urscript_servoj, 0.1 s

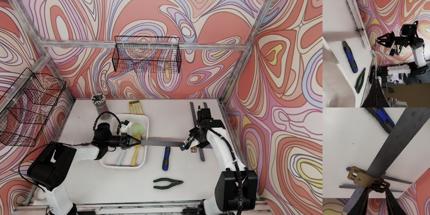R joints 1 88 73 -60 -4 -118, 326 -287 154, 25 8 -97, 84 48 26, 33. L joints -21 109 47 45 69 -61, 320 13 158, -1 -100 -9, -23 -9 97, 1. Camera -77 -74 910, 64 -4 -76, -3 -100 3
servoj([0.0159, 1.5380, 1.2782, -1.0510, -0.0713, -2.0581]) # right
rq_move(164) # right
servoj([-0.3597, 1.8953, 0.8213, 0.7899, 1.2060, -1.0659]) # left
rq_move(251) # left

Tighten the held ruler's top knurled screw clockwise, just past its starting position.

servoj([0.0172, 1.5472, 1.2807, -1.0536, -0.0797, -2.0469]) # right
rq_move(166) # right
rq_move(255) # left
